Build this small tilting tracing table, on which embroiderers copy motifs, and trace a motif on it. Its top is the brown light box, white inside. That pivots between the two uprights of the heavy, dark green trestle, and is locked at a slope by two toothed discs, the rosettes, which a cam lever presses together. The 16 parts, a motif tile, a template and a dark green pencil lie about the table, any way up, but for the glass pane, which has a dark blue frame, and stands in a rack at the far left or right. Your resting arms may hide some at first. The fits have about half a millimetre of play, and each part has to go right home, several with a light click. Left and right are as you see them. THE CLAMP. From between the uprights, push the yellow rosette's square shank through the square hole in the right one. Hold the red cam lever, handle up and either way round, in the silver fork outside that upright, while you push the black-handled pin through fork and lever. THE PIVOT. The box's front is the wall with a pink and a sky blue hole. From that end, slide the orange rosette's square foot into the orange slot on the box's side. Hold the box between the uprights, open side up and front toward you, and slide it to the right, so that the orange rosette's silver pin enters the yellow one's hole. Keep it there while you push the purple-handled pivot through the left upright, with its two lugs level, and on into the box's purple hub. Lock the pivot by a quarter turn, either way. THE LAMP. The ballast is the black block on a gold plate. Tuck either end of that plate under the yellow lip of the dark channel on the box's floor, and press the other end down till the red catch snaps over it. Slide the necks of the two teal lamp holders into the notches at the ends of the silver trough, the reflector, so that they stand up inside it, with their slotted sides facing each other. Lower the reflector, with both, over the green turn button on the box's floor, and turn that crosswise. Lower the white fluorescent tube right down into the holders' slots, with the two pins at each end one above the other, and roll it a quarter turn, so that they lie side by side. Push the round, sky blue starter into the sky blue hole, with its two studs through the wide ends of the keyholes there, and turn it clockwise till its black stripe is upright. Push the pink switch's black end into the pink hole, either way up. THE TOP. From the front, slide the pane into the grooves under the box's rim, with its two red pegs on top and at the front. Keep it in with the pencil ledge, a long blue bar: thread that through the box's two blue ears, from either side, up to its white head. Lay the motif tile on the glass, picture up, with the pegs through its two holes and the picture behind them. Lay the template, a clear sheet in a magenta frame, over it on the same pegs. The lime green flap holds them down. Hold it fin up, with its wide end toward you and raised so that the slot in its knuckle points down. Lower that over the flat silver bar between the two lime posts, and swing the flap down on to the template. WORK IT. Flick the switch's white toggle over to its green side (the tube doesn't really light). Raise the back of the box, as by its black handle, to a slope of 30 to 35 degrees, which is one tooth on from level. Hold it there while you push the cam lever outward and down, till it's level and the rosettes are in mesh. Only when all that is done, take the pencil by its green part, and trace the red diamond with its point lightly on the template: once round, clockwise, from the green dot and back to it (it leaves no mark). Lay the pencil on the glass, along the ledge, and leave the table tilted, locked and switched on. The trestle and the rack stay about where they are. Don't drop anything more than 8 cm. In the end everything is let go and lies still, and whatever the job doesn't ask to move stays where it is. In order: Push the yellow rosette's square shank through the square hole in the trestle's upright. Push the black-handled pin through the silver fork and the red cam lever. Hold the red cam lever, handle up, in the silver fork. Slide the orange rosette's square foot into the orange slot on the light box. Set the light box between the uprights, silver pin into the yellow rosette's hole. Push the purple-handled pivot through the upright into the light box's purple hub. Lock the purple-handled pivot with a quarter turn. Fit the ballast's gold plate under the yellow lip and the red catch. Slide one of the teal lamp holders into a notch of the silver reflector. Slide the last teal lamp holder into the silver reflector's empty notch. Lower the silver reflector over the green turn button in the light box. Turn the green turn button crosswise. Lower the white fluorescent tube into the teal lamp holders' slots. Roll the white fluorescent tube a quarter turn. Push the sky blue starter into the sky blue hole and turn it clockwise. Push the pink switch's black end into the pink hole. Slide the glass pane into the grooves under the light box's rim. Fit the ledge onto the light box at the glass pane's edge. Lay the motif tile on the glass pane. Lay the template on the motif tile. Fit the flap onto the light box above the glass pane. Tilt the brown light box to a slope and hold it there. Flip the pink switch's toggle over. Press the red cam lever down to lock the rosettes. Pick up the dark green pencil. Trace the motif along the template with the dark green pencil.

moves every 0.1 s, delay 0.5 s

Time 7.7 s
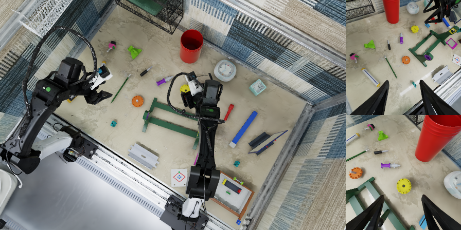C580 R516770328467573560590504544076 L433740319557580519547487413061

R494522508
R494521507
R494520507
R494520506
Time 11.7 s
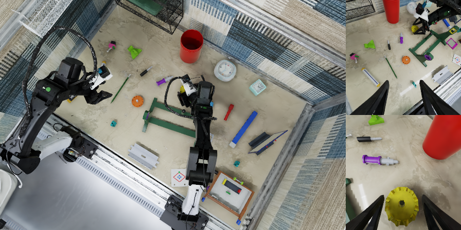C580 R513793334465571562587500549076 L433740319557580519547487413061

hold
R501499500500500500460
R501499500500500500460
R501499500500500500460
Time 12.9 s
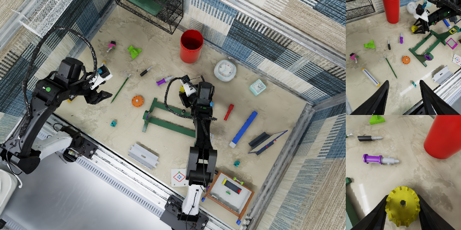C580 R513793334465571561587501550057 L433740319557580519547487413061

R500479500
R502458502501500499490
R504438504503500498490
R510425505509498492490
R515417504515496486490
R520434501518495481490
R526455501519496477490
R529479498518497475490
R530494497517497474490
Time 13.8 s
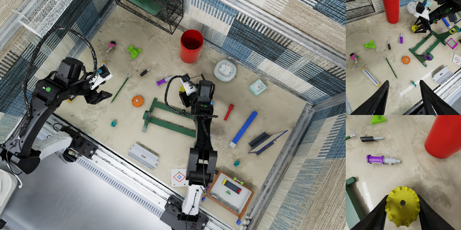C580 R513787333464573559586501551057 L433740319557580519547487413061

R532494498517497472490
R534485500519497471490
R538471501518497469490
R541462501516497468490
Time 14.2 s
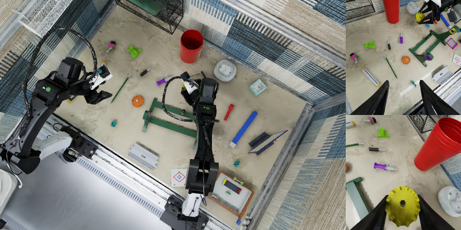C580 R517774333471568567581480555057 L433740319557580519547487413061

R544452500509496469490
R545450495502497471490
R542444486493497475490
R539438479488497478490
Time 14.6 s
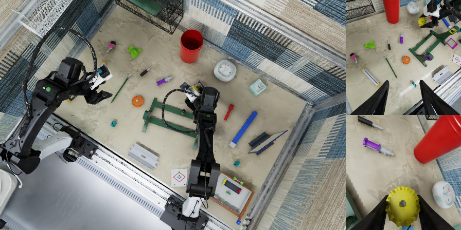C580 R525783328482570570570459558057 L433740319557580519547487413061

R528441467482497482490
R517450455477499485490
R503470447472501489490
R494485442470504491490
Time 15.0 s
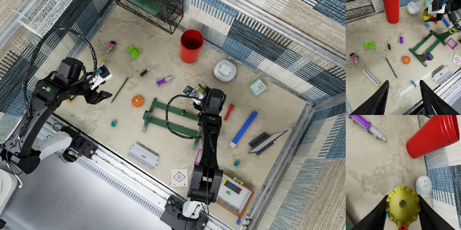C580 R535777327494570571556443561057 L433740319557580519547487413061

R485498444469506491490
R477507447470507490490
R474513453472510487490
R475519456473513485490
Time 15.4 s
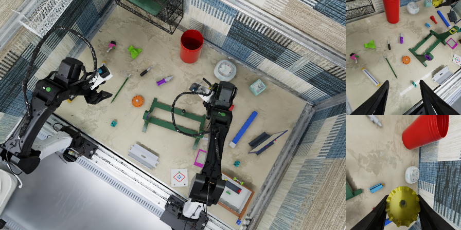C580 R544759321505581558544446572057 L433740319557580519547487413061

R488514468481511487490
R490514472484512485490
R489512474487513481490
R493510479489512483490
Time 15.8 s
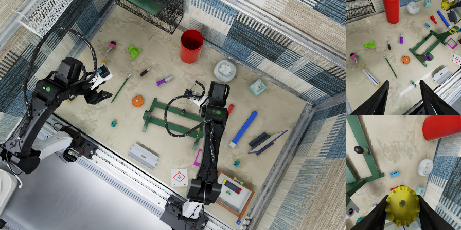C580 R538759309511592538542461582057 L433740319557580519547487413061

R485514478490510481490
R485516476491510478490
R484515474493510473490
R482515474495509470490
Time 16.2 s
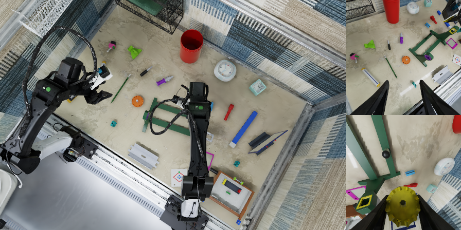C580 R529765300525595517545473585057 L433740319557580519547487413061

R486511475498507469490
R492505476502505468490
R499499478505503468490
R502494480507501469490
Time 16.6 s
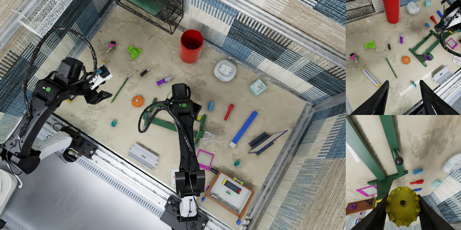C580 R520770295540591508546473585057 L433740319557580519547487413061

R512492484506500475490
R519490488505500480490
R523488492504500485490
R520484496506499488490
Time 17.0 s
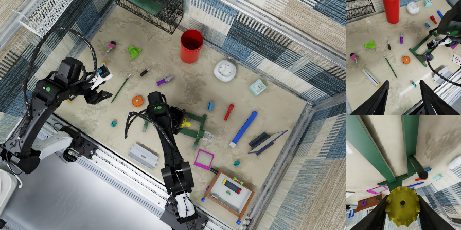C580 R511776288560580506541464584057 L433740319557580519547487413061

R519481498506499490490
R519478498507499491490
R518477498507499492490
R517477497506499492490
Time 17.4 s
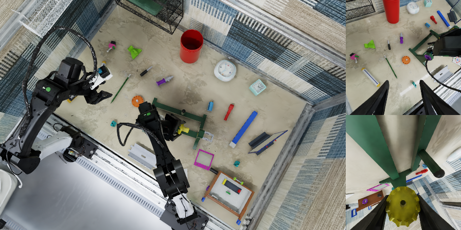C580 R512779283571570507534457584057 L433740319557580519547487413061

R514478499504498492490
R512479500503498493490
R511480500503498493490
R511480499503499493490
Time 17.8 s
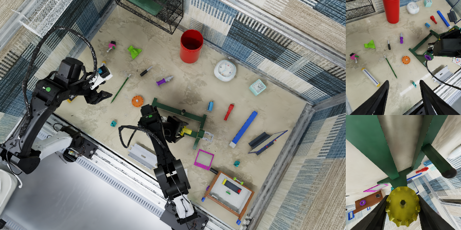C580 R515780282574566508532454583057 L433740319557580519547487413061

R510479499503499493490
R510479499502499493490
R509481498502499494490
R507487498500499495490
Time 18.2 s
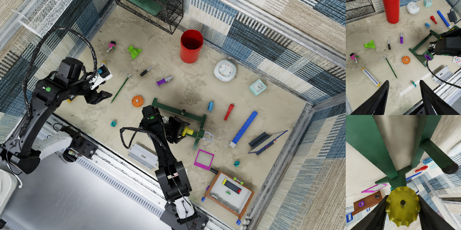C580 R516779282575566510532452582057 L433740319557580519547487413061

R505493498499499496490
R502499498
hold
R500502499
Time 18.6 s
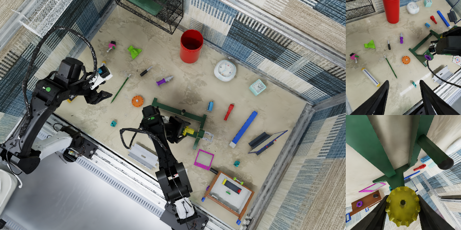C580 R517777282576564511530450581057 L433740319557580519547487413061

R499503500
R499503500
R499503500
R499503500
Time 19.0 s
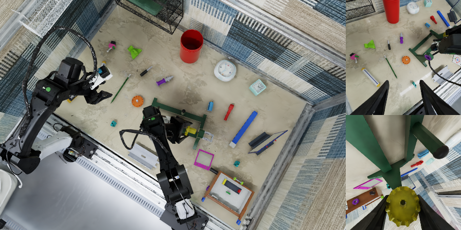C580 R519773282579561512527448581057 L433740319557580519547487413061

R499503500
R499503500
R499502500
R499502500
R499502500
R500502500
R500502500
R499502500
R502502500
R505502499
R506502498501501500490
R506500499
R506498501
R505496502503500501490
R506494502503500501490
R506493501503500501490
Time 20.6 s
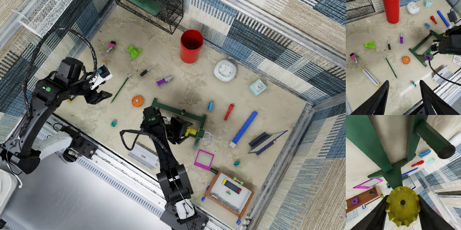C580 R519774281579560511527449582057 L433740319557580519547487413061

R506491501504500501490
R508490499504501501490
R507490499503501501490
R507490499
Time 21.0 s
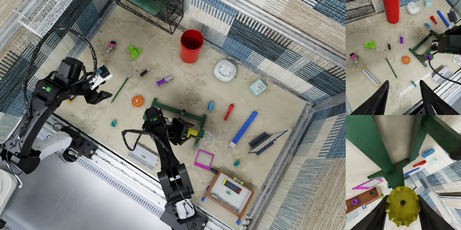C580 R521776280579560510527450582057 L433740319557580519547487413061

R507490499
R507490499
R507490499
R507490499
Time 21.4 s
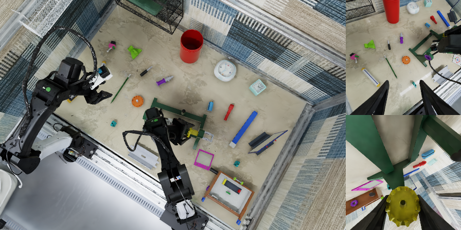C580 R521777280578561511527450582057 L433740319557580519547487413061

R507491499
R507493498499500497490
R506495498499500496490
R506496497499500496490
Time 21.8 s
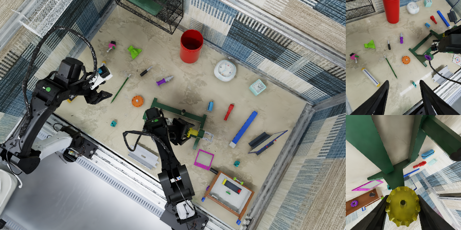C580 R521777280578562512528450582057 L433740319557580519547487413061

R506496497499500496490
R505496497499500497490
R505496497499500497490
R505496498499500497490
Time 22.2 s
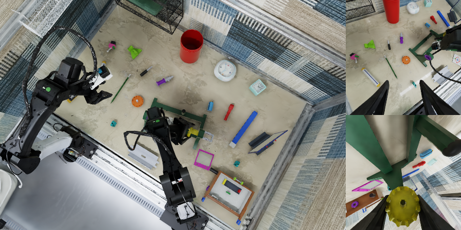C580 R521775281576563513530448580057 L433740319557580519547487413061

R504497498499500497490
R503497498
R502498499
R501499499
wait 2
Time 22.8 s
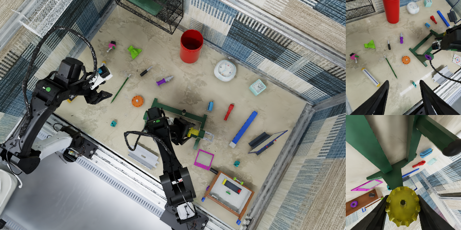C580 R522775280577562512529448581057 L433740319557580519547487413061

hold
hold
hold
hold
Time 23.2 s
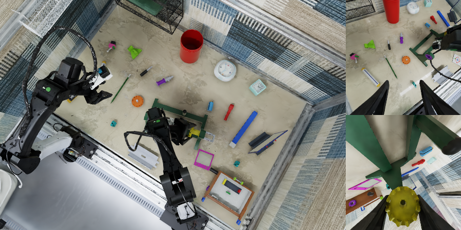C580 R523774280578561512528448581057 L433740319557580519547487413061

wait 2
R501500499501500501490
R502500499503500501490
R502501499502500502490
R501502499500500502490
R499503501498499503490
R498504502496499504490
R498504503498499503490
R499503504501499503490
R498503504503500502490
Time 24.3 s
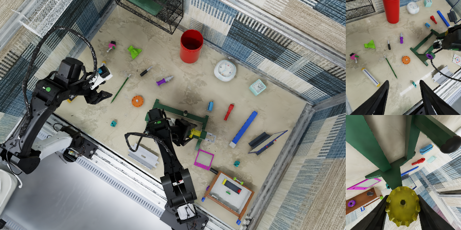C580 R524774279579560513528447580057 L433740319557580519547487413061

R498503505505500502490
R498502504503500502490
R498502504501499503490
R498502504499500504490
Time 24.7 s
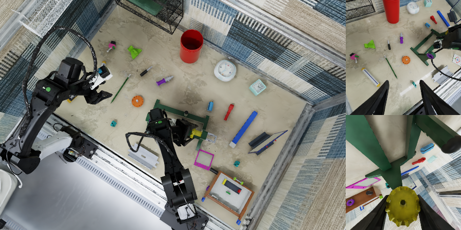C580 R525774279579560512527448581057 L433740319557580519547487413061

R498501503497500505490
R498502502499500504490
R497502502502499503490
R495504503503499503490
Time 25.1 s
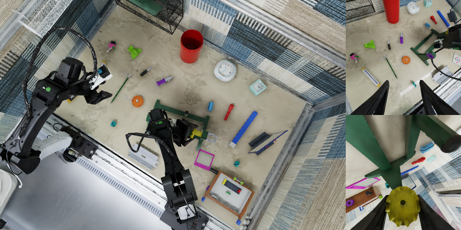C580 R525774279579560512527448581057 L433740319557580519547487413061

R495504503504499503490
R495505504502499503490
R495505505501499503490
R495506505501499503490
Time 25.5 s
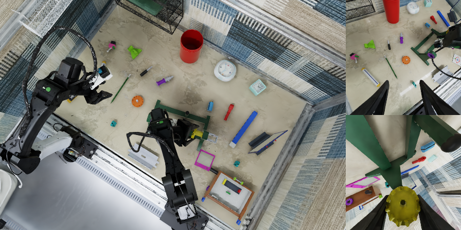C580 R526773279579560511527449582057 L433740319557580519547487413061

R495505505501499503490
R495505505501500503490
R495505505501500503490
R495505505501499503490
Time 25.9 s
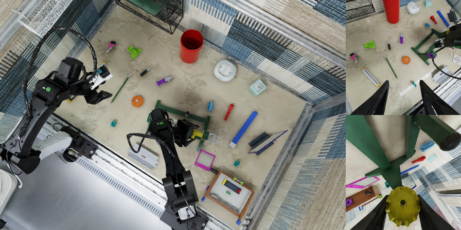C580 R526773278579560512527448581057 L433740319557580519547487413061

R495505505501499503490
R495505505501500503490
R495505505501500503490
R495505505502500503490
R495505504502500503490
R495505504502500503490
R495504504501500503490
R495504503501500503490
